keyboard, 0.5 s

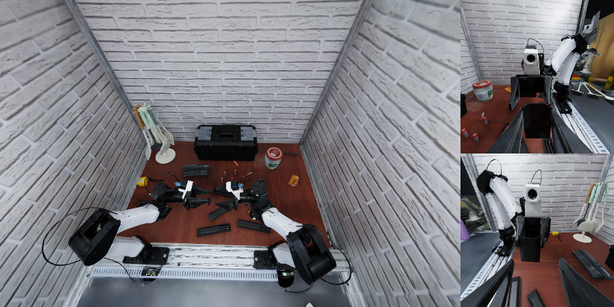R -57 690 322, -100 0 4, 4 1 100, 69. L -106 676 312, 99 -10 -6, -7 -4 -100, 39. Camera 932, 0 77 64, 100 1 0

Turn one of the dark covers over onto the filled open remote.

R> z2 L> d1 f1 x11
